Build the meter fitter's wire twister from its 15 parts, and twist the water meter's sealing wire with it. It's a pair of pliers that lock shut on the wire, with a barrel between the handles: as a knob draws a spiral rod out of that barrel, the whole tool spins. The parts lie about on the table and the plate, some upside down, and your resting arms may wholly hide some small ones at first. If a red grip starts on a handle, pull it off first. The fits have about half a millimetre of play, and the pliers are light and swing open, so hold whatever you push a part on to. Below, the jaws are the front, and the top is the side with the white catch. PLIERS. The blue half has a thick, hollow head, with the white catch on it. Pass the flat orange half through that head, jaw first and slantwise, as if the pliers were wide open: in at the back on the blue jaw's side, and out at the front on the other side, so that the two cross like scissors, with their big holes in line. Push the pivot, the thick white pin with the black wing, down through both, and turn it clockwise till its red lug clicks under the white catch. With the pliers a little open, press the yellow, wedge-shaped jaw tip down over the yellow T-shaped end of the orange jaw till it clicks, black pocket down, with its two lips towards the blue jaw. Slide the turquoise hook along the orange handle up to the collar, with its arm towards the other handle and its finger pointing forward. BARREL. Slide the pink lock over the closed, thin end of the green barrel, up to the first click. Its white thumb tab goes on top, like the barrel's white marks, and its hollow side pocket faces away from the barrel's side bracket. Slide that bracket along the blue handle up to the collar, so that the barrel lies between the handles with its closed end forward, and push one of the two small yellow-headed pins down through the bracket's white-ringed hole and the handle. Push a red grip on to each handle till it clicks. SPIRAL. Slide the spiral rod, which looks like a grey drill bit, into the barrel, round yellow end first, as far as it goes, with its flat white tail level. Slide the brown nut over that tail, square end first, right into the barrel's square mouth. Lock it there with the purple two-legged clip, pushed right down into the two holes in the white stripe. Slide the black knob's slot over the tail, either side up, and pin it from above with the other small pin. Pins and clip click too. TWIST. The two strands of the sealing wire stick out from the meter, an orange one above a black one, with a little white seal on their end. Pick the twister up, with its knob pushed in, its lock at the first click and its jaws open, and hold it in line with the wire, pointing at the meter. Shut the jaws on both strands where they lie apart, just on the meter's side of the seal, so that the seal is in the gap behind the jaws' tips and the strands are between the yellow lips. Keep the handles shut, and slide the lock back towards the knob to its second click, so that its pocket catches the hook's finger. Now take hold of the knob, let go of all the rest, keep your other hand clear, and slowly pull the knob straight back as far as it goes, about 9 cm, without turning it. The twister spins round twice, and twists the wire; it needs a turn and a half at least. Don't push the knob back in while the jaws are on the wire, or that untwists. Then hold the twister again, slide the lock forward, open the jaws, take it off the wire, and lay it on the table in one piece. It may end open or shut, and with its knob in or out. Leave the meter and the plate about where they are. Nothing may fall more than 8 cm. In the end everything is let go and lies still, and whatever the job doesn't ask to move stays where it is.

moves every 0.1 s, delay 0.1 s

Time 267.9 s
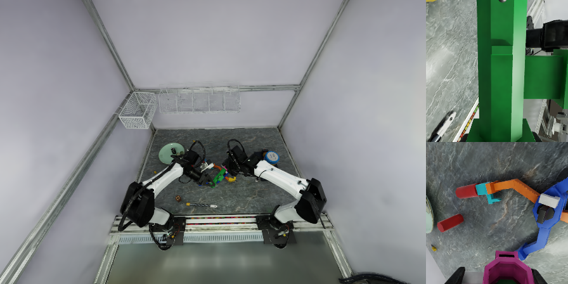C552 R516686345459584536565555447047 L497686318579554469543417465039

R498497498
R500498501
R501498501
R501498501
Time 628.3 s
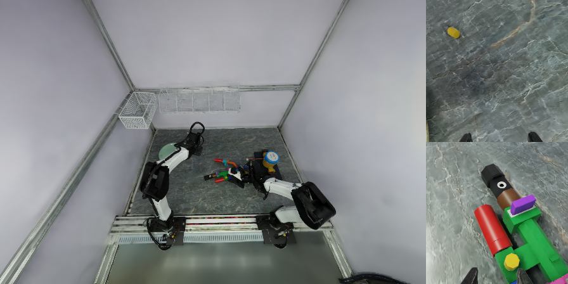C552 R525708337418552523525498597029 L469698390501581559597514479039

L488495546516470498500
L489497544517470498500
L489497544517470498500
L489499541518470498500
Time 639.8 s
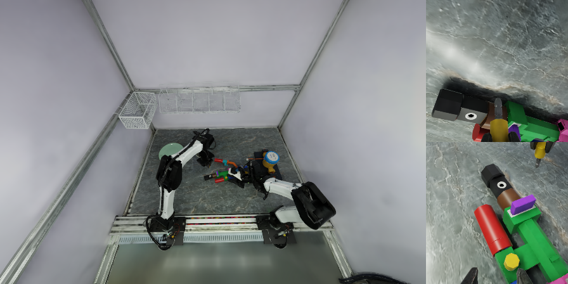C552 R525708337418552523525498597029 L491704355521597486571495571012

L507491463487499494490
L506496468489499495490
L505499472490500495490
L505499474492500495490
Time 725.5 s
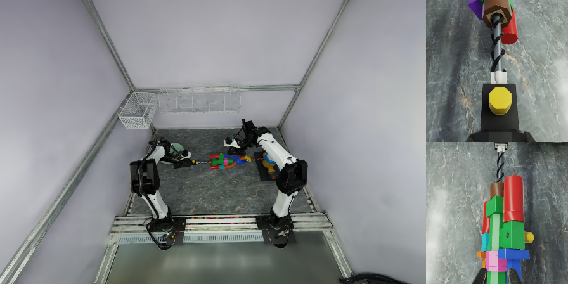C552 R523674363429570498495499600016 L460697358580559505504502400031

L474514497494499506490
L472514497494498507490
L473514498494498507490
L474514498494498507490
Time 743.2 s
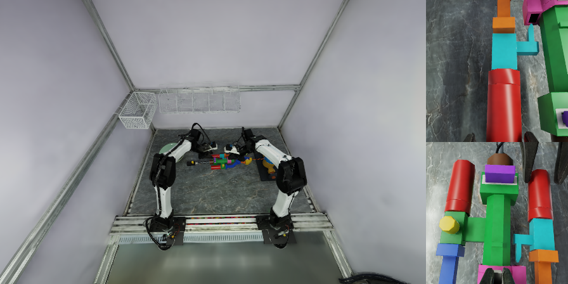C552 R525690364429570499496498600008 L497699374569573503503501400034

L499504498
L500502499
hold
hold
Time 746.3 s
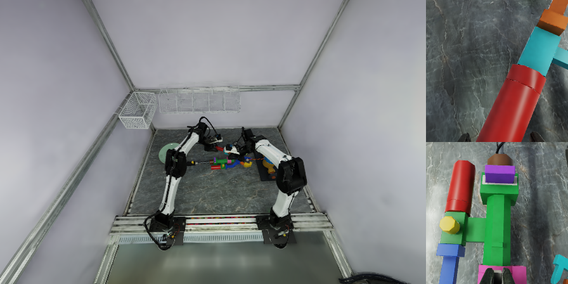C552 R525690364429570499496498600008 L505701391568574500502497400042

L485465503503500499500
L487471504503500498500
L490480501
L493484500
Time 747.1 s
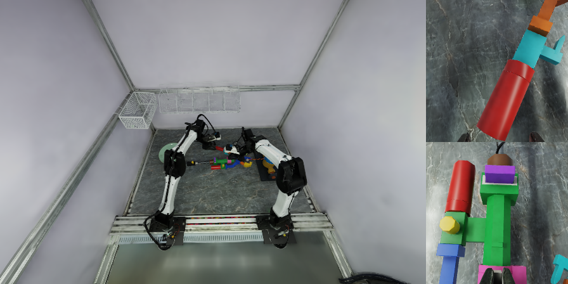C552 R525690364429570499496498600008 L502696391567574500503498400042

L497485502503500498500
L499487500502501498500
L501489499
L502490499
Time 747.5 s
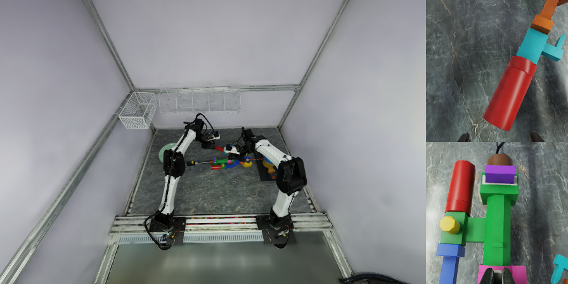C552 R525690364429570499496498600008 L501693392568574501503499400042

L502494498
L501497499
hold
L501502499
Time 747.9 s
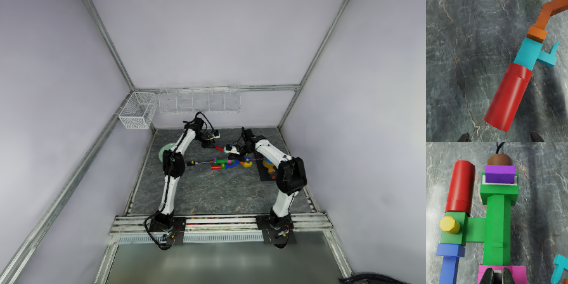C552 R525690364429570499496498600008 L501691392569573502502500400042

L501503500
L501503500
L501503500
L501503500
L500503500
L500503500
L500503500
L493498497
L486493494498501501500
R500500502 L475484493
R501500504 L466474493
R501500505 L470473496
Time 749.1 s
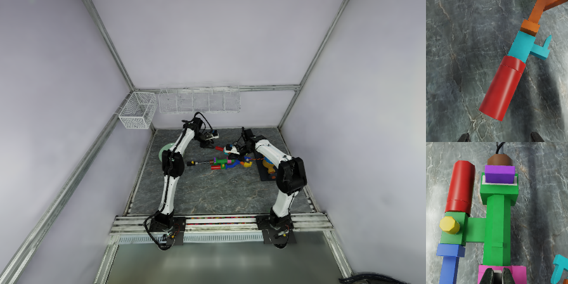C552 R525690364429570499496498600008 L496688391568573501502499400042

R496499508 L468474491500502499500
R492499511501501500492 L468475486500503499500
R490499512 L473479485
R483498511 L469475485502501499500
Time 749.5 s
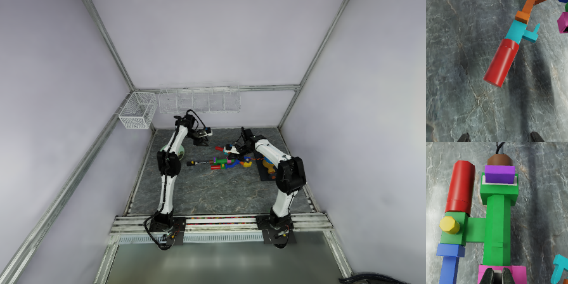C552 R524690364429570498496499600008 L486682390568573501502499400042

R476497512 L467473484503501498500
R474497513503502501492 L470476483
R464497511505500503492 L473482485
R453497509507498505492 L477490486499501499500
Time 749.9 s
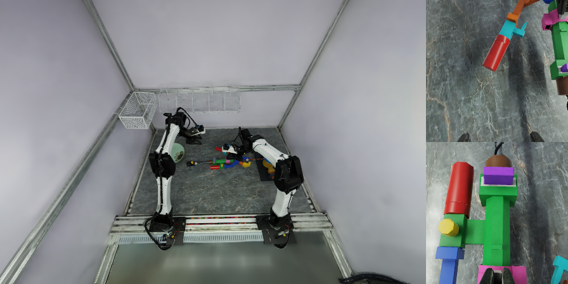C552 R522693365433574499500502600008 L476673388569572505502505400042

R452507509508496508492 L486496489
R456519510508496509492 L492497492
R460524509507495512492 L497498493
R459526504506493513492 L499499494
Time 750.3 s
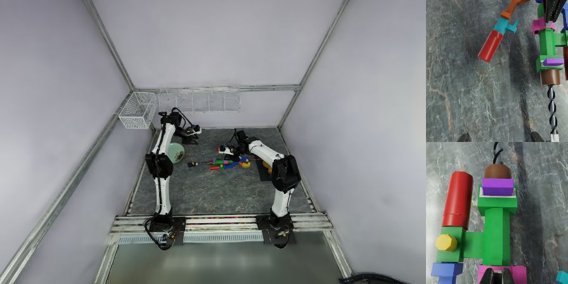C552 R519700367436577502503499600008 L473673386569572505502505400042

R459519501506492514492 L499499496
R459516499505492513492 L499499496
R463520497504492511492 L499499497
R485518502502497505492 L499499498
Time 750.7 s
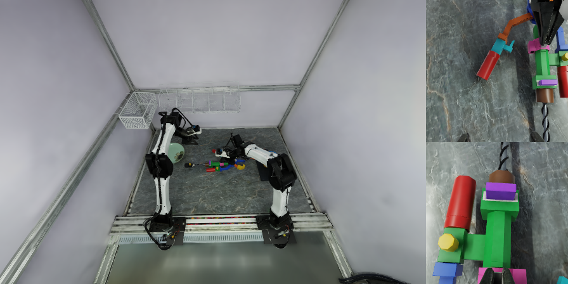C552 R508706364429570497494498600008 L473672386570572504501504400042

R498513510503501503492
R502512514503502501492
R503514512503502500492
R503516510
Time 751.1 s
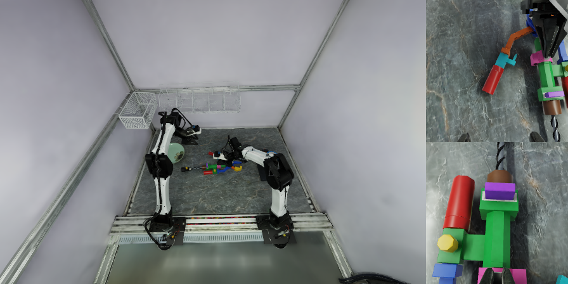C552 R507707364427568497493497600008 L473672385570571503501504400042

R503516509
R503516509
R503515509501502499492
R504513508
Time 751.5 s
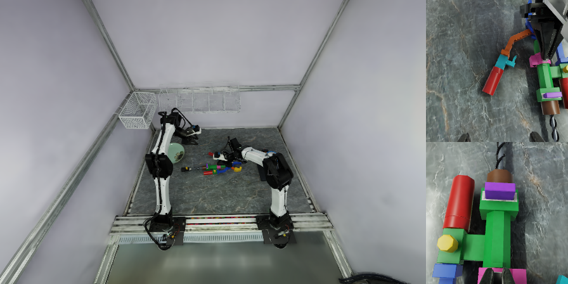C552 R507709364427568497493497600008 L473672385570571504501504400042

R504512508
R504511508
R504511508
R504511508501502499492
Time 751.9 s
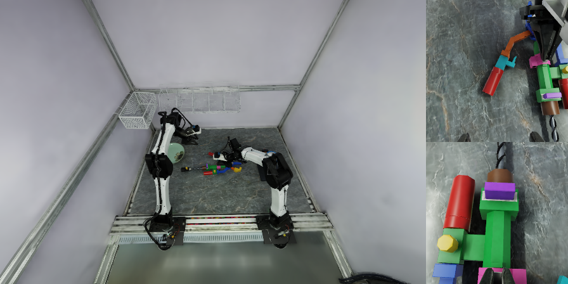C552 R507710364427568497493497600008 L473672385570571504501504400042

R504510507
R504507505
R503504503
R503503502
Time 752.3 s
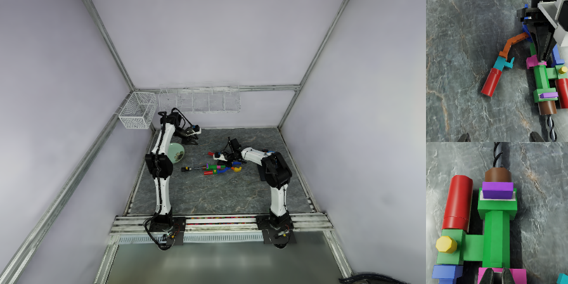C552 R507711365426567498494497600008 L473672385570571504501504400042

R502504501
R502503501
R502503501
R502503501
R502503501
R502503501
R502503501
R502503501
R502503501
R502503501
R502502501
R502502501
R502502501
R502502501
R502502501
R501502501
R501503501501500500492
R501503501
R501503501
R501503501500500500516
R501503500500500500516
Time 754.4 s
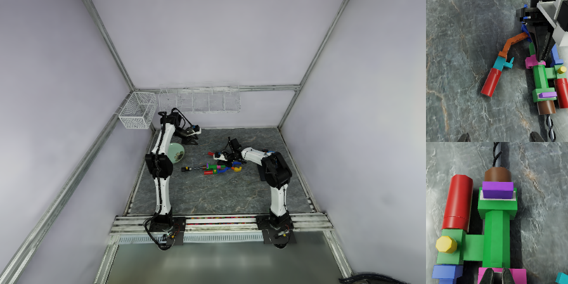C552 R507712366427568498494496600010 L473672385570571504501504400042

R500502500500500500513
R497498495
R495497492499497502500
R495497493498498502500
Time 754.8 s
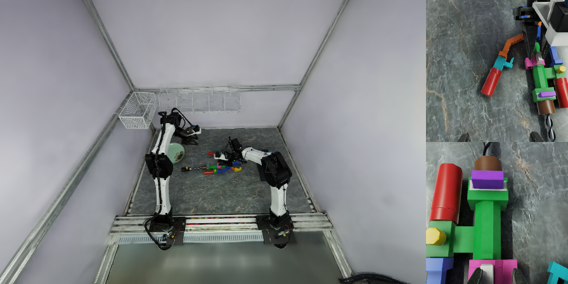C552 R509713368428569501497495600022 L473672385570571504501504400042

R497496493498498502500
R500494493498498502500
R503487492497498501500
R505478491496498501500
R506461490496498501500
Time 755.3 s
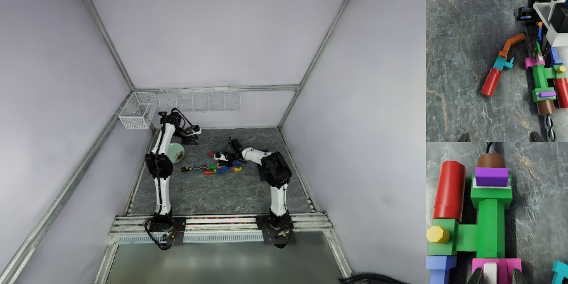C552 R510714366429571498496498600022 L473672385570571504501504400042

R506442493498499502500
R506424498500501503500
R506417500500502503500
R509435499495508499500
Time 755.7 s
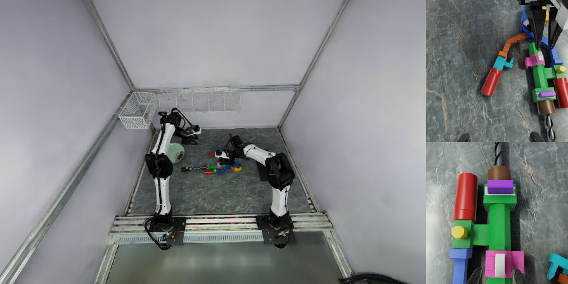C552 R511700366429571499496498600022 L473672385570571504501504400042

R513456498490513496500
R517476495485518492500
R520484498485521490500
R521483501486523489500
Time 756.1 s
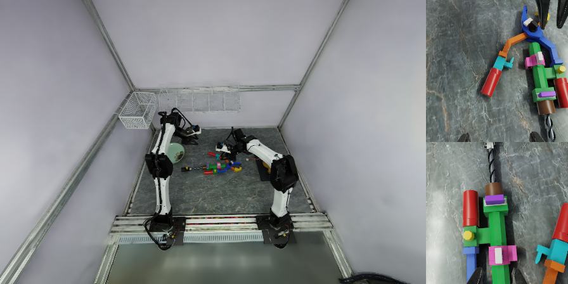C552 R514692366433574499508509599022 L473672385570571504501504400042

R521481502488524489500
R522478503489525489507
R523478502490525489507
R524477502490526490500
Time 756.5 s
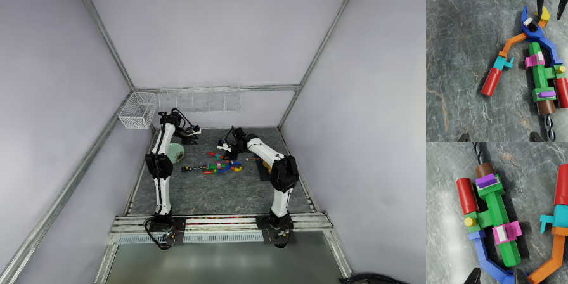C552 R519692366442582502530520593029 L473672385570571504501504400042

R524477501491526490500
R525476500491527490500
R525476500492527490500
R526475499493527490500
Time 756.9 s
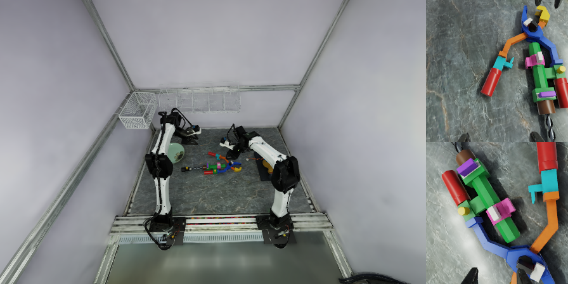C552 R525690366452588504553525581029 L473672385570571504501504400042

R527475499494527490500
R528475498494528490500
R528474498495528490500
R529474497496528490500
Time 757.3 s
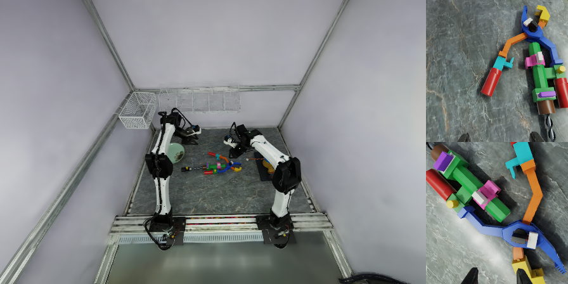C552 R531688366463593507573525563029 L473672385570571504501504400042

R529474496497528490500
R530473496497529490500
R530472495498529490500
R531472495499529490500
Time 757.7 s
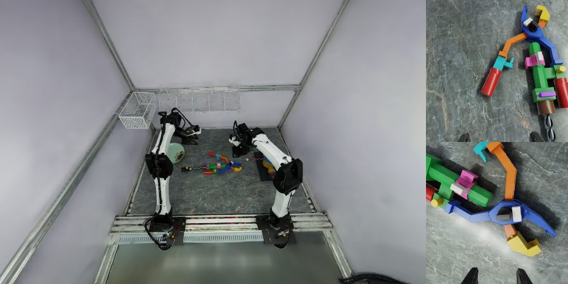C552 R537685365475596509589519542029 L473672385570571504501504400042

R532472493499529490500
R533471493500529490500
R533471493501530490500
R533471492502529490500
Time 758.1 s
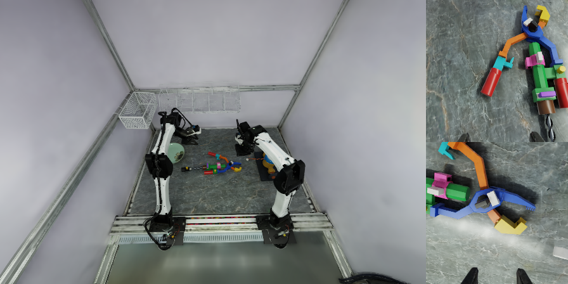C552 R544681364486598510598512517029 L473672385570571504501504400042

R532472491502527491500
R527474492503522492500
R528473492504522492500
R529472491505524491500
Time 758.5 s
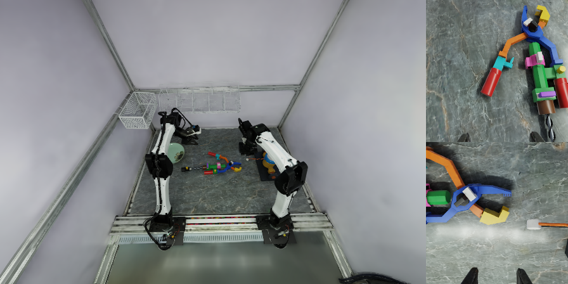C552 R549678362496599511600504496029 L473672385570571504501504400042

R526471492505521493500
R523472494506517494500
R518476495505512496500
R514480495505508497500
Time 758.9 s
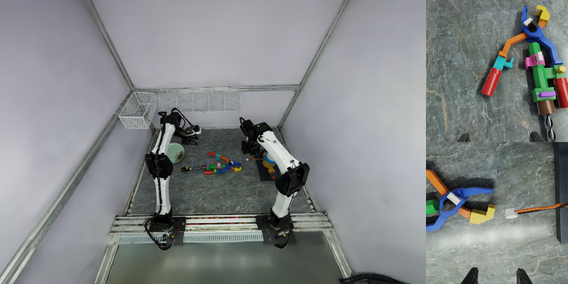C552 R553675361503599513598499480029 L473672385570571504501504400042

R512482496504505497500
R510483497504504498500
R510483497504503498500
R509483498505503498500
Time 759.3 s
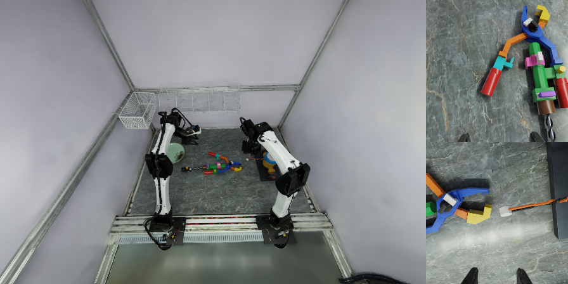C552 R554674361504599513597499478029 L473672385570571504501504400042

R508485498504502498500
R506490498503501499500
R503496499
hold
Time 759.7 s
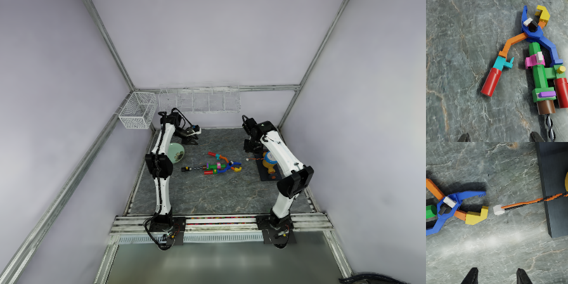C552 R556669360506598517597499476029 L473672385570571504501504400042

R500503501
R499503501
R499503501
R499503501
R499503500
R499503500
R499503501
R499503501
R499503500
R499503500
R499503500
R499502501
R499502501
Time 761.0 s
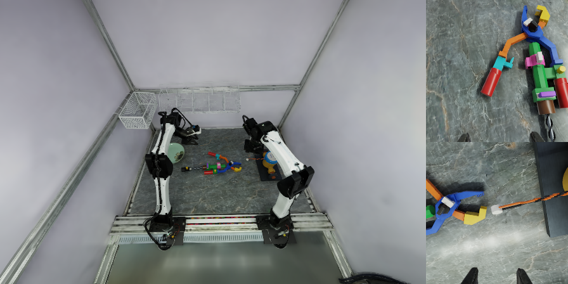C552 R557670360506598517597498476029 L473672385570571504501504400042

hold
hold
hold
hold
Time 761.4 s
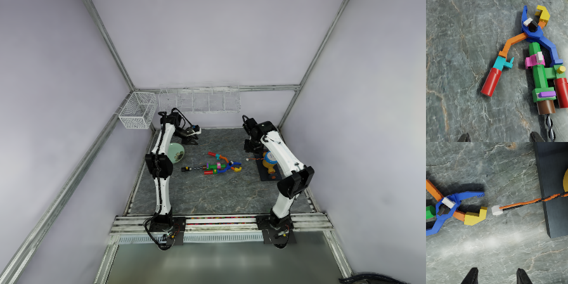C552 R556670360506598517597498476029 L473672385570571504501504400042

hold
hold
hold
hold
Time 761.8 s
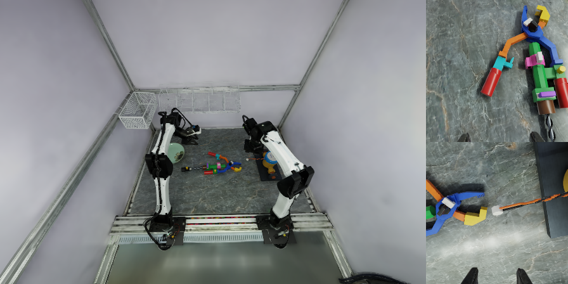C552 R556670360506598517597498476029 L473672385570571504501504400042

done
